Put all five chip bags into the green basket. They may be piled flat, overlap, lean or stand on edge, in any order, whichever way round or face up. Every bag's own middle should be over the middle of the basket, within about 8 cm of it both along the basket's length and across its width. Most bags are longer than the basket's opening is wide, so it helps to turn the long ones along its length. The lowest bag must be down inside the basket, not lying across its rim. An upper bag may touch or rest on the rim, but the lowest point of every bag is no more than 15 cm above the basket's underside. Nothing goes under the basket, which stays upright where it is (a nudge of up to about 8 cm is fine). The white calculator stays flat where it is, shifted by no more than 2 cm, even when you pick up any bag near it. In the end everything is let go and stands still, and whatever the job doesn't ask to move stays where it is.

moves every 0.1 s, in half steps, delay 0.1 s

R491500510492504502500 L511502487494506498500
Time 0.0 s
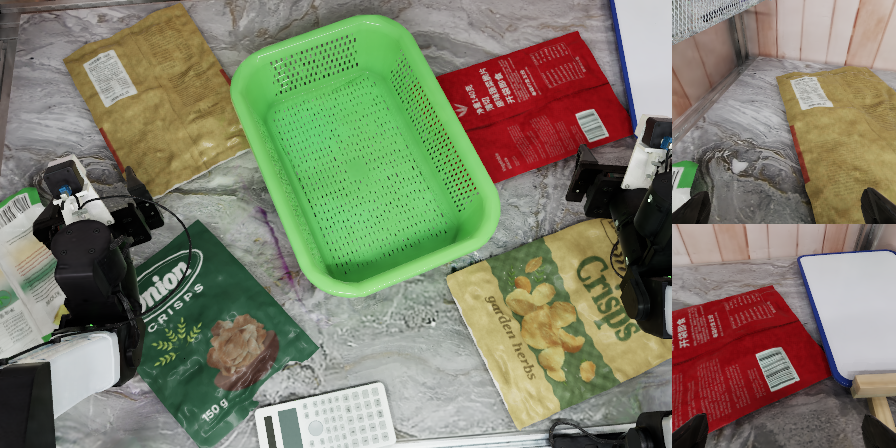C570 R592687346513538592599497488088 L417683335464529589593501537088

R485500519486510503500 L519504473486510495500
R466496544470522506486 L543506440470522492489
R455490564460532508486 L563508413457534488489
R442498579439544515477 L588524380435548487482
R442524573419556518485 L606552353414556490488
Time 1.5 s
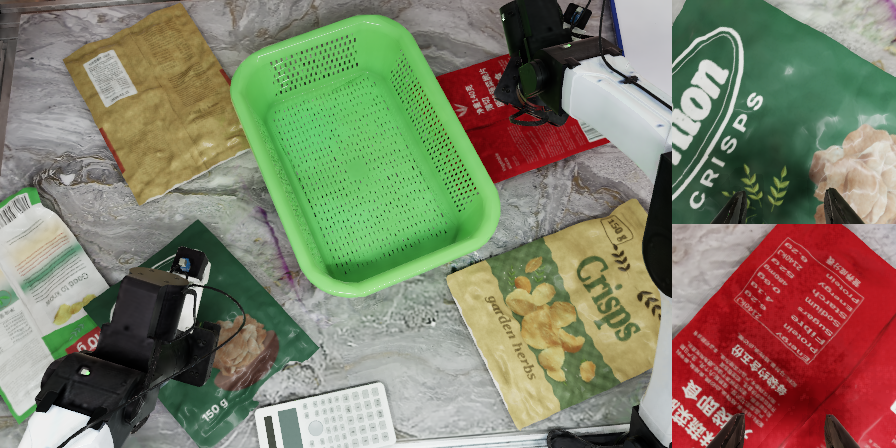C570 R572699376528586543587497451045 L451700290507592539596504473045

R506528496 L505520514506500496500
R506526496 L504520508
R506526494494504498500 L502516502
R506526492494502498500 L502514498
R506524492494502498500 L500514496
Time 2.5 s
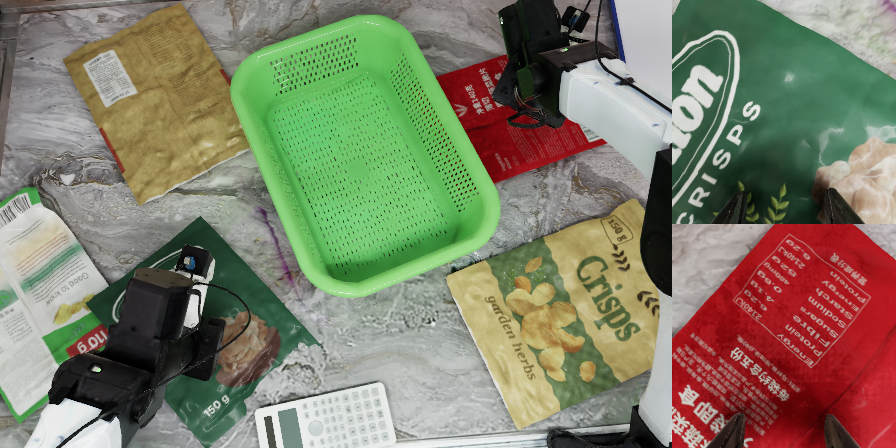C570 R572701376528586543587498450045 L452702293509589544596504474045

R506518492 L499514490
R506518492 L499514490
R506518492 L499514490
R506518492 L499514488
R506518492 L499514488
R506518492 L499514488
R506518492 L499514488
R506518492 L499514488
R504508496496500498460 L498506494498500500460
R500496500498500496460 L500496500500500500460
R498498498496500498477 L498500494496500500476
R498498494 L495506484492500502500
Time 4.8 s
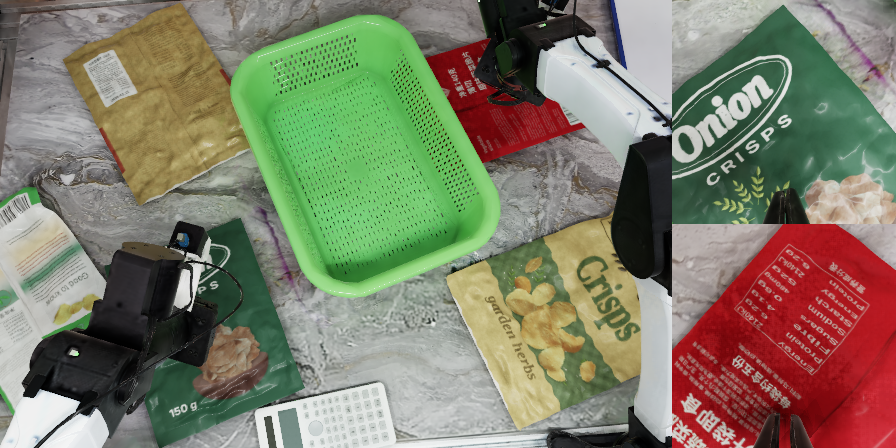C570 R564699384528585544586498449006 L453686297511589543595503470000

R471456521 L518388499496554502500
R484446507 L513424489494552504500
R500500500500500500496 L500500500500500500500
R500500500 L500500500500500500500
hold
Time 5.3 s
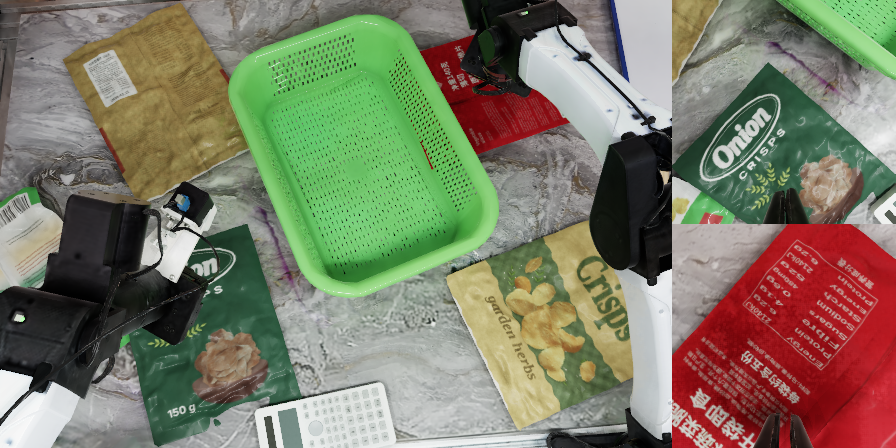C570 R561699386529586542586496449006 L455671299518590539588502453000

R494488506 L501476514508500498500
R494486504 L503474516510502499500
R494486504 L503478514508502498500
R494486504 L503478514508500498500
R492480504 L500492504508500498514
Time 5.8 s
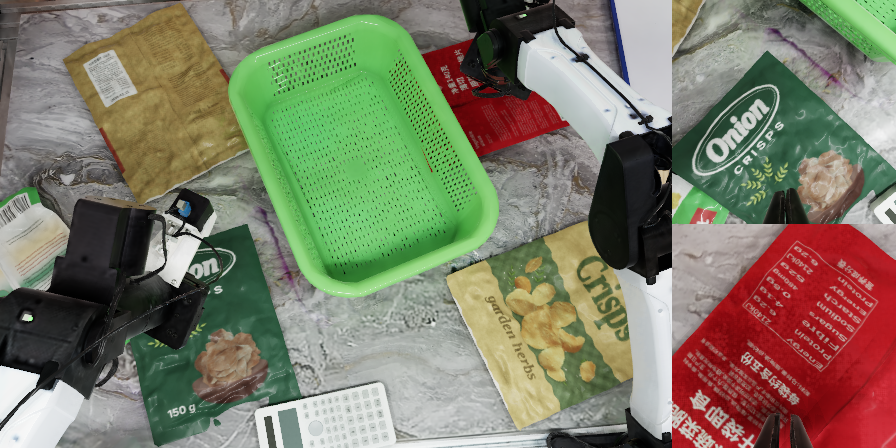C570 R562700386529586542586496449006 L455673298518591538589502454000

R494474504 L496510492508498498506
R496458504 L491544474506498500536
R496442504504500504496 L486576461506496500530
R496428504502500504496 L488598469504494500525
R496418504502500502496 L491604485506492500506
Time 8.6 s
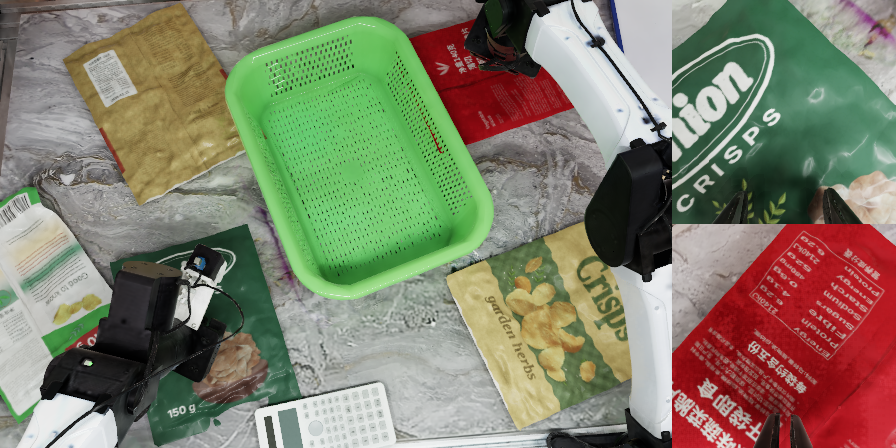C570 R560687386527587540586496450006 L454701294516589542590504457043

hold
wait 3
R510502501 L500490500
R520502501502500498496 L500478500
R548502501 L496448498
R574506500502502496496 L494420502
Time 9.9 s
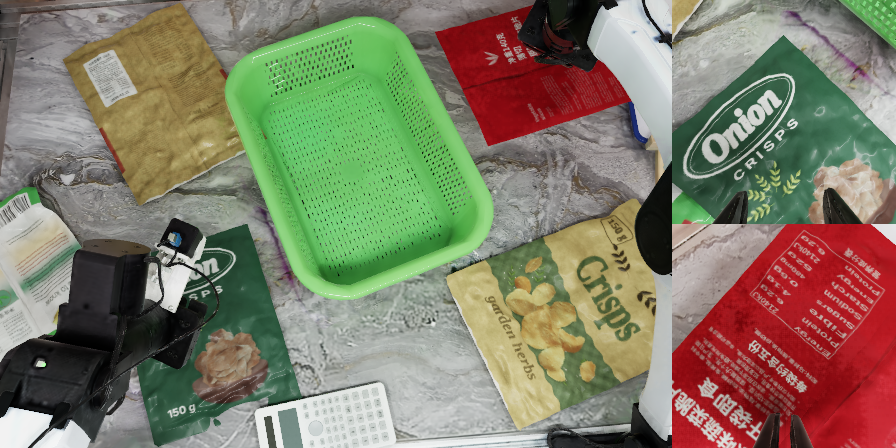C570 R578680386529586543585498447006 L451683296515588546591506460043

R502420458496494498496 L494560494492506500500
R482422453492488498496 L500578498496506498500
R469426448492482496496 L504576506500506498500
R433450440490464495496 L505552518506504496500
R403474433488448495496 L507532524510504497500
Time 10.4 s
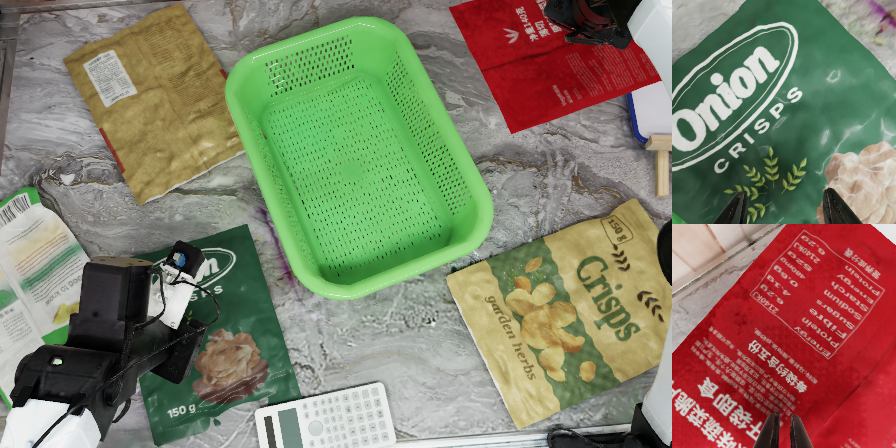C570 R577661381526584548587500451006 L449697292514591538591504458043

R370502429488426493496 L507514526510504495500
R348526428488412493496 L505508520508504496500
R333538435492402494496 L505502514506504496500
R327538443496398496496 L505500510
R325532447500396498496 L504500506
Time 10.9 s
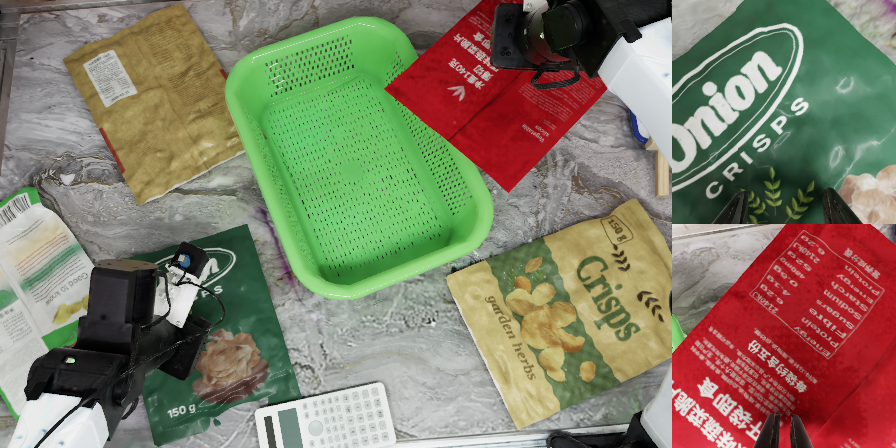C570 R551657366504585552600497498006 L449701294514590542591505458043

R325528447500396498496 L504500504
R325526443500394498496 L504502502
R323528439500394498496 L504502502
R335532447500402498496
R348546452496410496496
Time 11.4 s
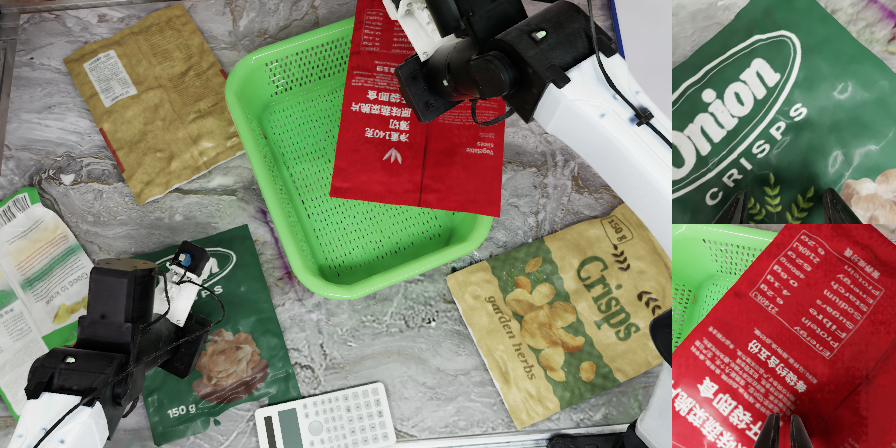C570 R517656355471584547581496558006 L449701295516589542590504457043

R388560460492428494496
R420564464488446491496
R455560474488466491496
R475552483488480491496
R485550487488488493496
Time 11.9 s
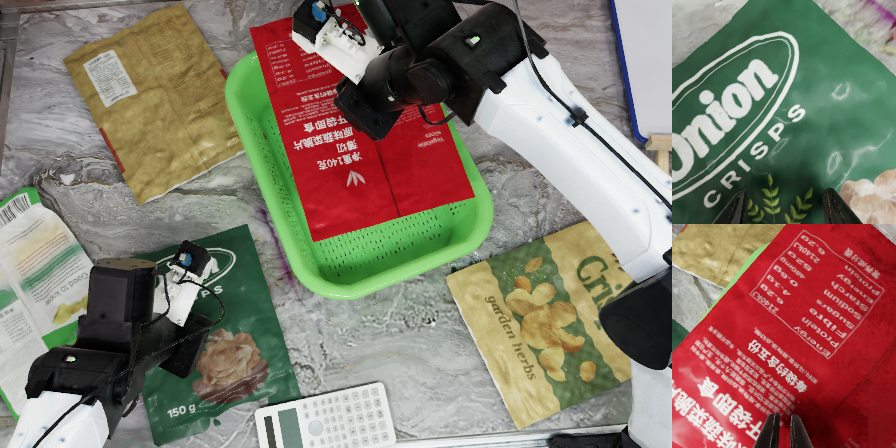C570 R499657349456583535555494583006 L450701295516589542590504456043

R488550491488492493496
R488554493488494493496
R488554493488494493496
R488548493488496493496
R492532494492496496496
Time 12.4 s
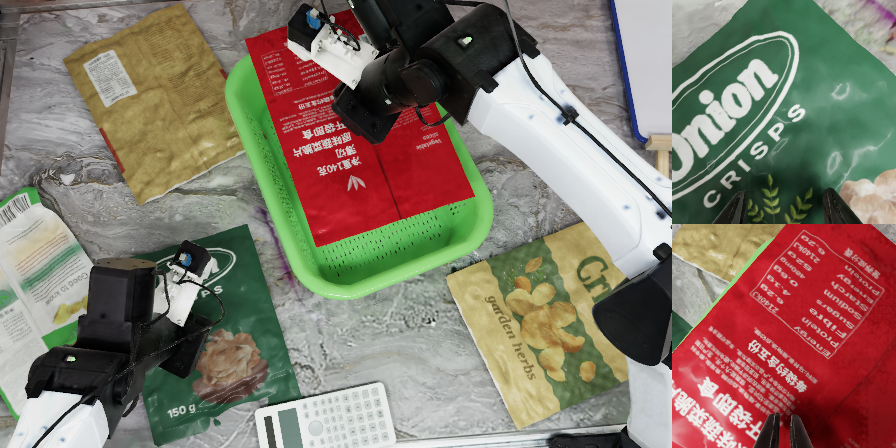C570 R498660349457584532552495585006 L450701295516589542590504456043

R496510496
R498492498
R500488502
R500490502
R500492502
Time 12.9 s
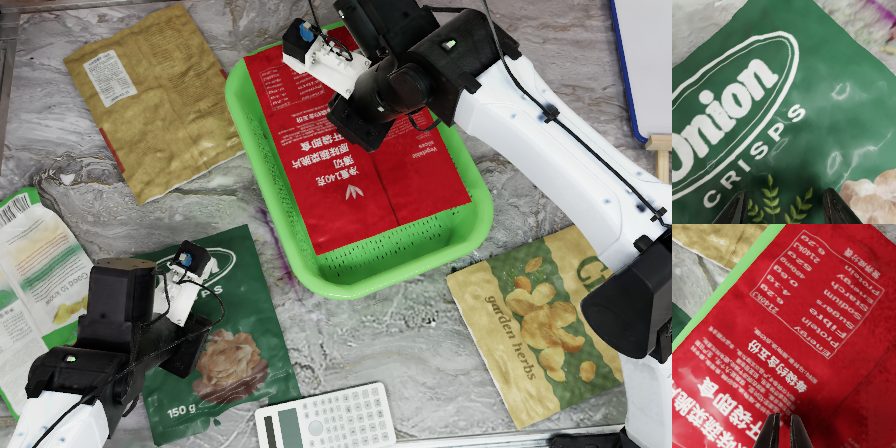C570 R497664348458586528551497586006 L450701295516589542590504456043

R502496500
R502496500
R502496500
R502496500
R502496500
R502496500
R502496500
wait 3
L498504500
L500510500
L500512500
L500514500
L500510498
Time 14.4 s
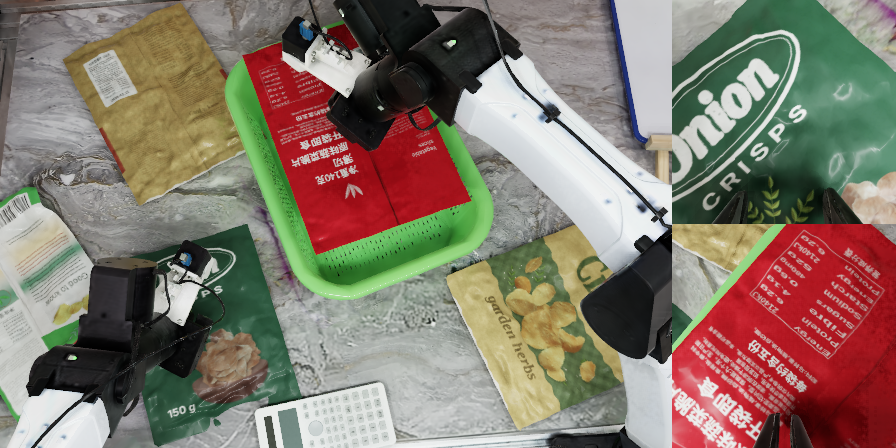C570 R497664348457586528551497586006 L449701295516589542590504457043

L500508498
L500506498
L500506498
L500506498
L500506498
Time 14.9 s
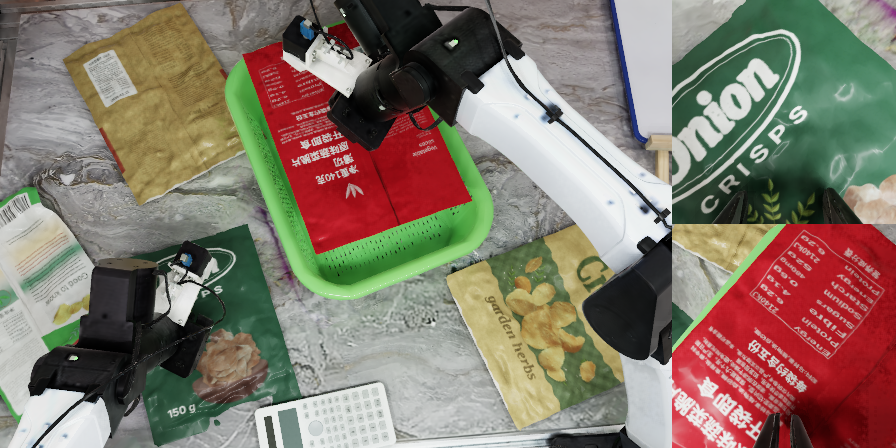C570 R497663348457586529551497586006 L450702295516589542590504457043

L500504498
L500504498
hold
L500502498
L500502498
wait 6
R500514500 L498506498498500500460
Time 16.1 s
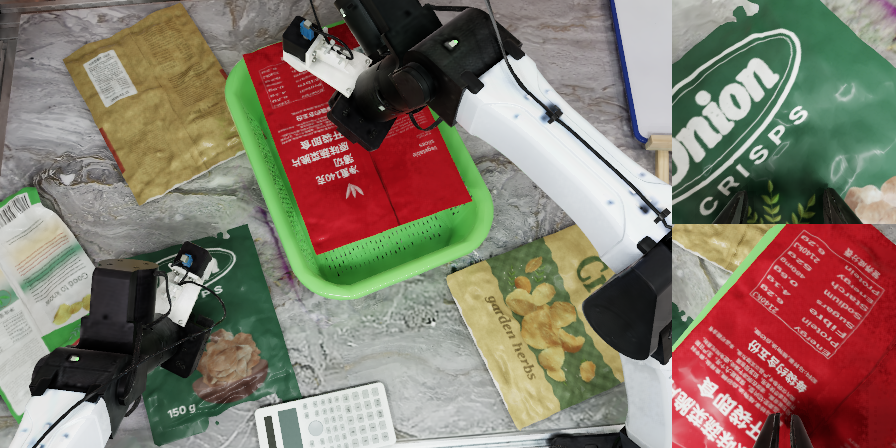C570 R497663348457586529551497586006 L450702295516589543590504457043

R500526500 L498508498498500500460
R500554502 L496510496498498502477
R496570506 L494510492
R494590508 L495508490
R489602511506500504496 L495510490494498504500
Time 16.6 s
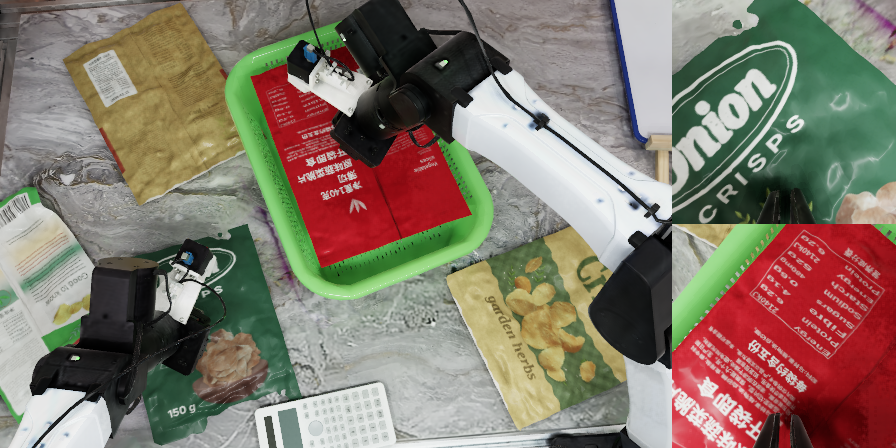C570 R499674346459588526551498586006 L450702296518588544590503456005

R487598517508500506496 L494496502496498502496
R483590521510500509496 L493482514
R481576523510500509496 L493458520500500502496
R483574519508500506496 L493434526502500500496
R487566515 L493406518504498498496
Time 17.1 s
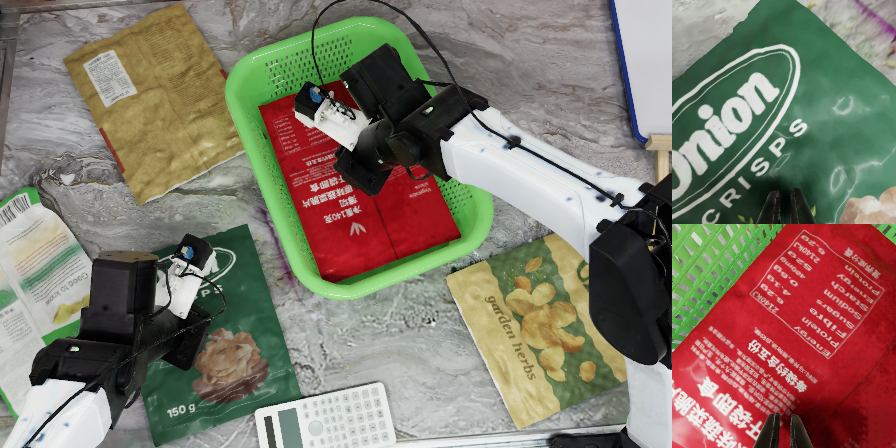C570 R499691346458586528551497586006 L450701298517589542590503457005

R489566511 L499382518508498498496
R494556508 L503360510510496497496
R496548504 L506354500506494496496
R500538500494500496540 L507364488500492498496
R502534498494500496540 L509378482498492498496
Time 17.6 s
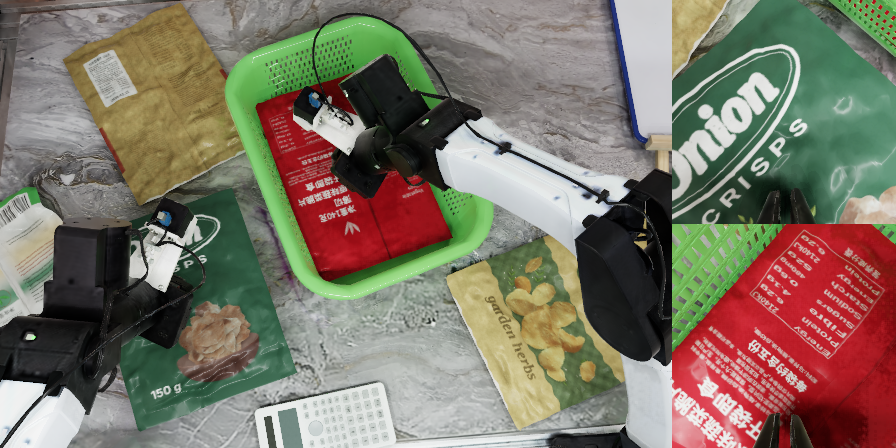C570 R497695348455584531551495586011 L449679302516587547591505459005

R510510493494500496527 L507406478496494498496
R517484489494500498500 L505428478496494498496
R527444481494500498500 L505454482
R537404474 L505470488
R548364470 L502476496
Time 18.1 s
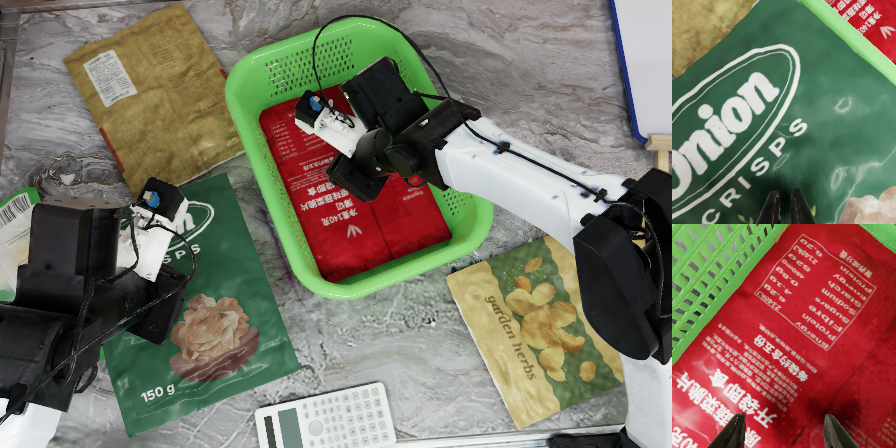C570 R499695346457586529551496586044 L451666300515588545592504461005

R550340469500502502500 L502476500
R562356459498512500500 L502472504506500498496
R577384446496520498500 L504472506506500496496
R606432425490540493500 L504474506506500496496
R631470413486556491500 L502484504
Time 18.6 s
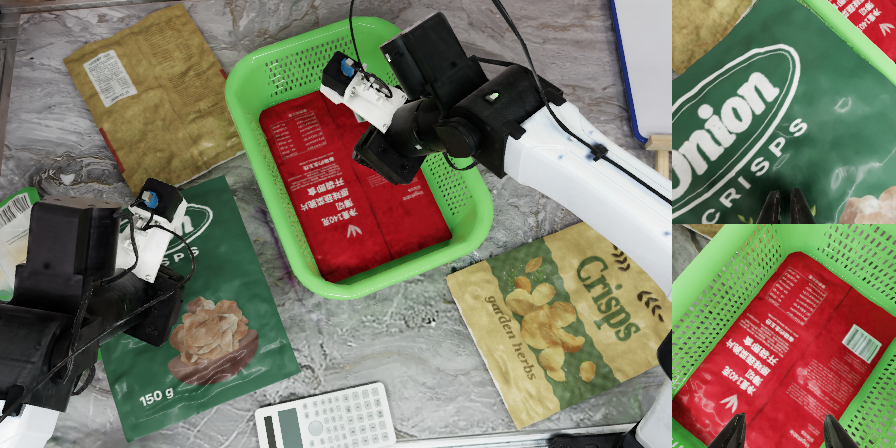C570 R508667340456583534554494584044 L450664299515588545592504462005

R649500404482574491500 L502492500
R653508408486584493500 L502496498
R653516410488590495500 L504496498
R653522414490594495500 L504496500
R651538416490596495500 L502496500
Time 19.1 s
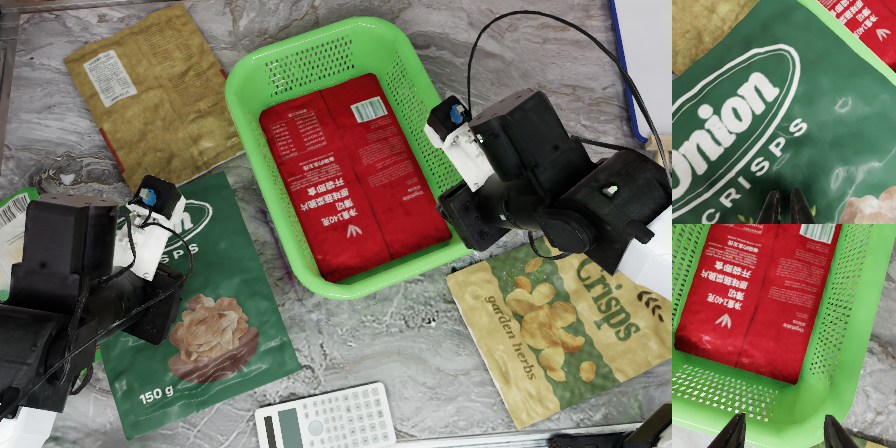C570 R535666320474587543583497556044 L451663299515588546592504462005

R649552414490598495500
R647568414490600495500
R645574413490600495500
R630578429492590496500
R617580440494582496500
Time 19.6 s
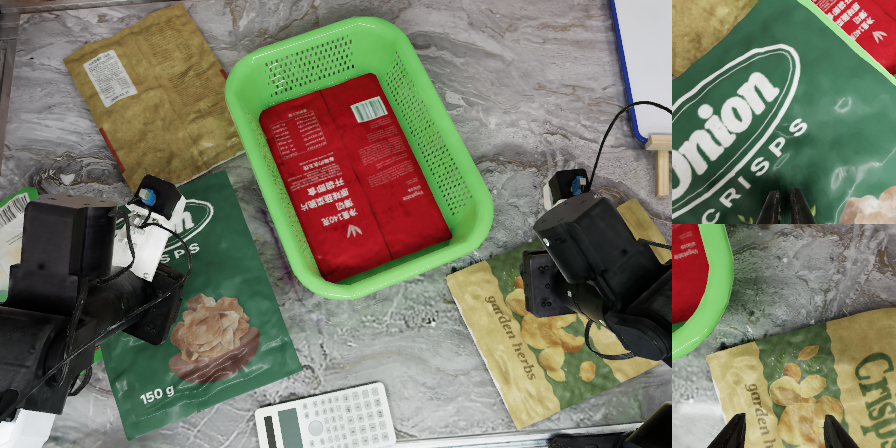C570 R561678303499589545600499506044 L451663299516587546592503462005

R590584467496564496500
R567584483498548496500
R540576506502530498500
R521566519506518498500
R509548524508510498500
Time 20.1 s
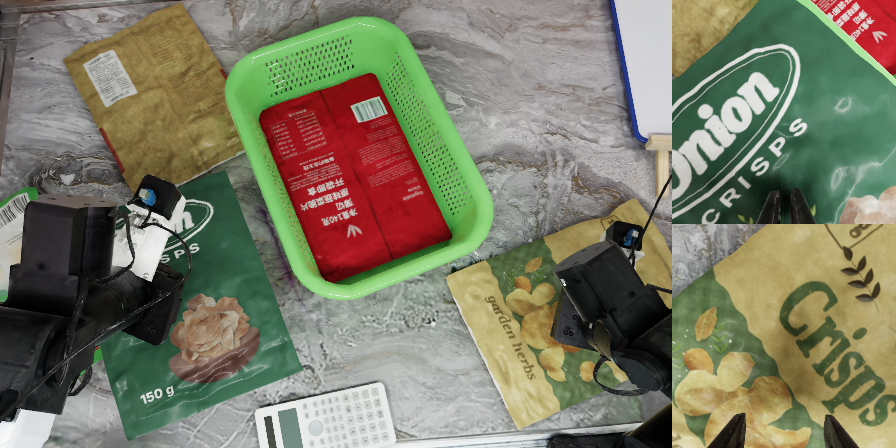C570 R576696295514591538597496475044 L451663299516587546592503462005

R503536522508506498500
R503520520508506498500
R505514514506506498500
R505512510504504498500
R506512504
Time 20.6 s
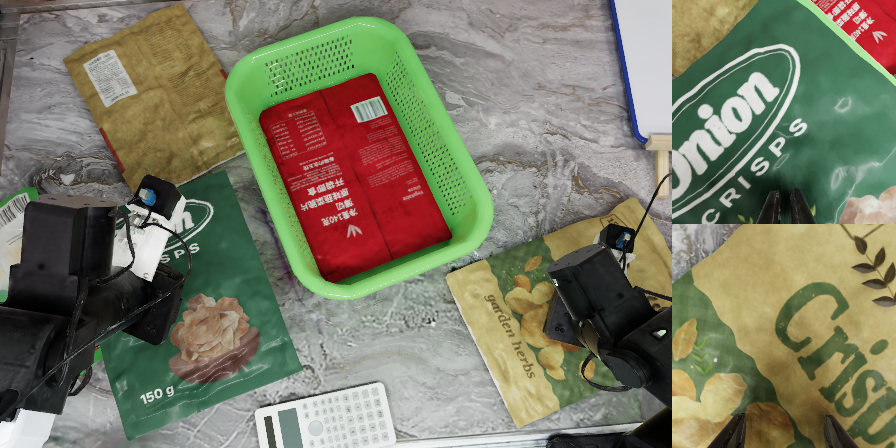C570 R576701297514590541596497472044 L451663299516587546592503462005

R506512502
R506512502
R506512500
R506512500
R506512500
R506512500
R506512500
R506512500
R506510500
R506512500
R506512500
R506512500498504498460 L511502513
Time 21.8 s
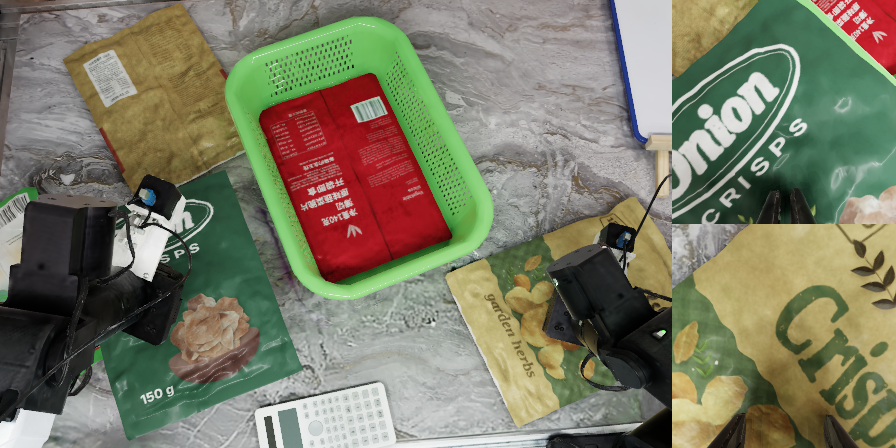C570 R576701298514590542596498472044 L451663299516587546592503462005

R506512500498504498460 L523502525
R504512496496502500477 L545504554
R507514488494502498500 L564506581
R507514486492502498500 L584506611502494502496
R507514484492502498500 L595506629504492502496
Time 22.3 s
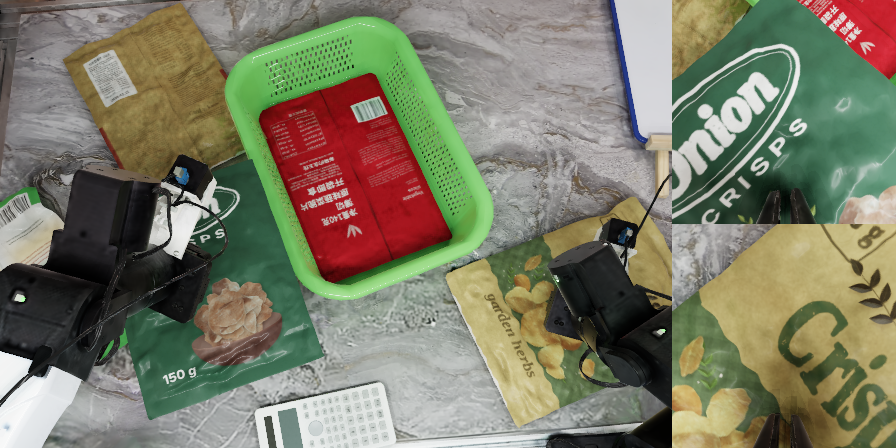C570 R576700300515588544596499471006 L460664306518589542591502458005

R505504486492500498496 L601504637506490500496
R503492486492500498496 L599504635506490500496
R501482486494492498496 L595504629504490500496
R499472488494484498496 L594506623504490502496
R496452492494472498496 L590514615502492502496
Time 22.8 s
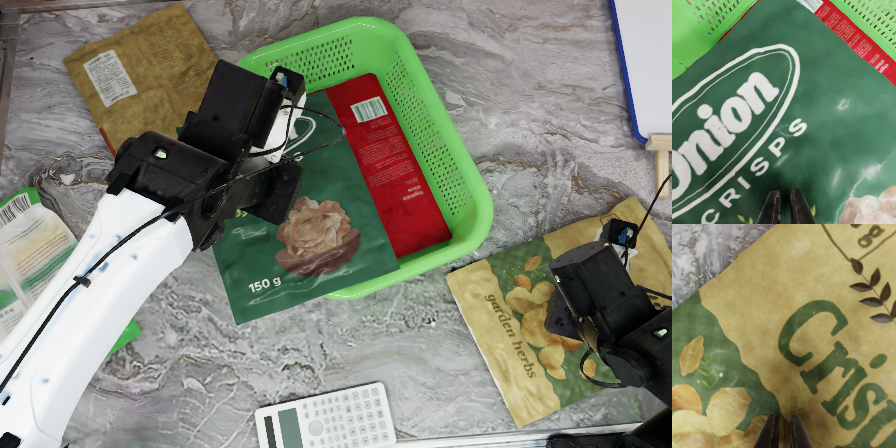C570 R576700299514589544596499472006 L482665332518589543591502458005

R496436498496462496496 L585524605498492504496
R504414500494462496496 L568548582496494506496
R510404495488462495496 L553570563494494506496
R514386495482472495496 L526604533492494508496
R514376493476480495496 L515622523494494506496
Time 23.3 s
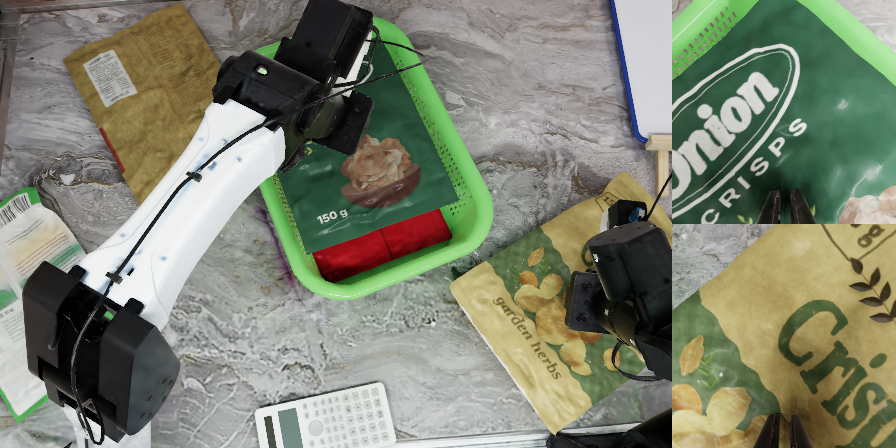C570 R576686301505589545599500490006 L498670351518588544591502459005

R504374498476484493496 L505630514498496504496
R496380498476486493496 L501638510500496504496
R491414489484476493496 L503628510
R489442481492468494496 L503612512
R493468472500464494496 L503586512506496502496
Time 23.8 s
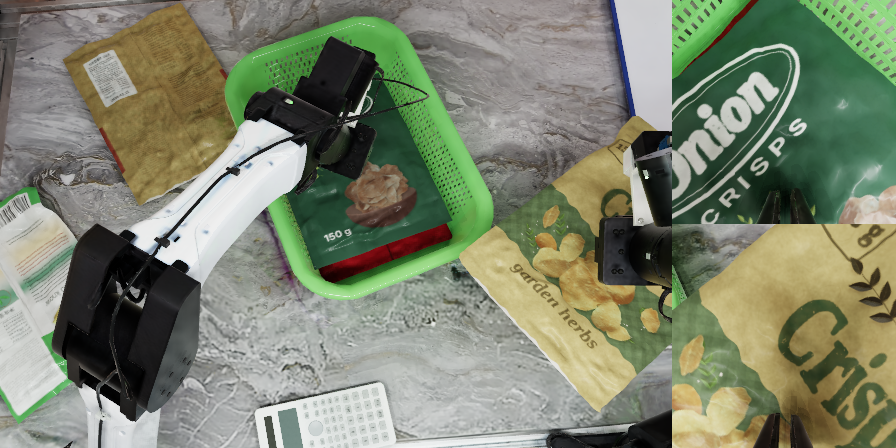C570 R574662307500591540600499500006 L499691352516590541591502460005

R495474474506462494496 L501566510504496502496
R497472482512468499496 L502550508
R499478486510474499496 L498546502
R501490488504484498496 L494544494498498506540
R502498492500490496496 L493542490496498506540
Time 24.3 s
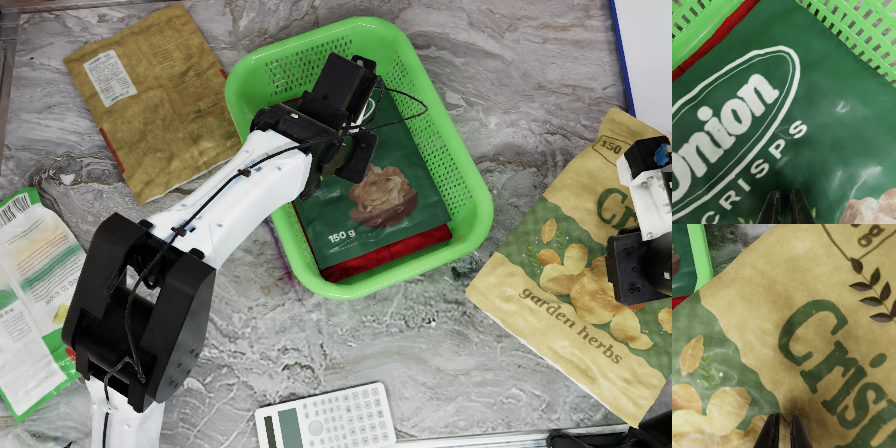C570 R573658304493589544598498519006 L500696354517588544592502460011

R502500494 L489528481494498506528
R504498496 L485512473492498508500
R504496496 L482472463492498508500
R504496496 L476436453494498508500
R504498496 L471394440494498506500
